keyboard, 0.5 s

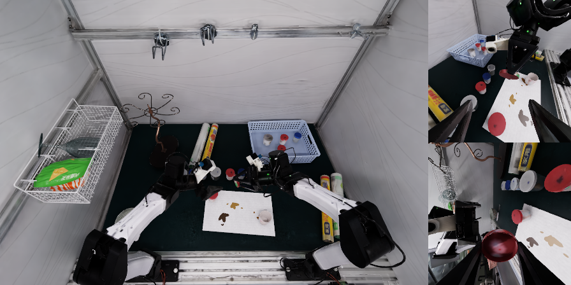R 95 737 379, -92 38 9, 38 92 5, 53. L -1 710 374, 88 37 31, 35 -4 -94, 92. Camera 905, -1 78 62, 100 1 0

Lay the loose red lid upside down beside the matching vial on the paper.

R> d80 f56 s24 i1 e8 l52 x10 L> a2 f35 w8 k23 q12 j42 x6
